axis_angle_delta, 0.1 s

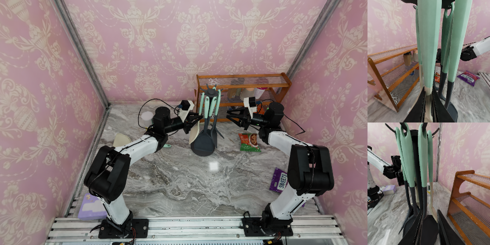R 411 -161 267, 27 96 0, 96 -27 -1, 27. L 396 -23 272, 39 -92 -2, -92 -39 1, 11. Camera -121 60 857, 63 -1 -77, -1 -100 1

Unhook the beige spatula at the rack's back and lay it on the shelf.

right position: 0.0 0.0 0.0; rotation: 0.06 1.00 0.00 0.2; gripper: 2.6
left position: 1.0 0.2 0.1; rotation: 0.00 0.04 -1.00 11.4; gripper: 0.0
